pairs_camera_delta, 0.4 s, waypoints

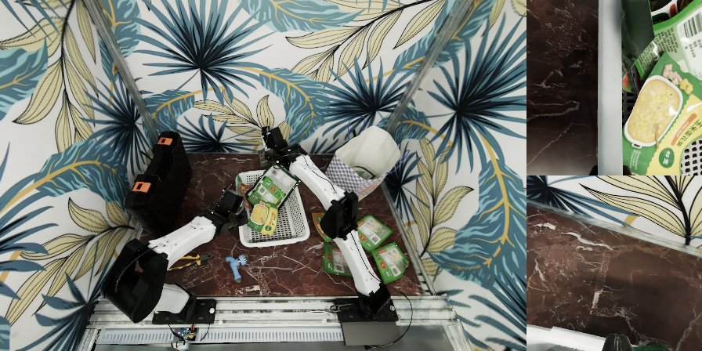R 12 -86 941, -26 -10 96, 94 -26 23, 0. L -90 163 871, 22 10 97, 93 -31 -18, 10. Camera 880, 2 -62 -78

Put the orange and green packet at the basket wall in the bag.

R: position x=-12 y=+19 z=+44 rotation rx=-0.5 ry=-1.6 rz=-1.2 | L: position x=+0 y=+0 z=+0 rotation rx=+0.3 ry=+0.0 rz=+0.4 grip=-9
